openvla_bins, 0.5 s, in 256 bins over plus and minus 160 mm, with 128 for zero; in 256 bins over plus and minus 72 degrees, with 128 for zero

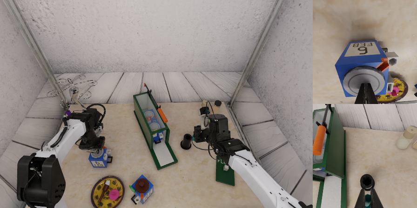R 192 115 788, -23 -15 96, 97 -9 22, 9. L -289 231 811, -1 70 72, 100 5 -4, 0. Camera 863, 2 -69 -72

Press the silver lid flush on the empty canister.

140 178 130 55 143 139 0 128 140 140 128 128 128 0
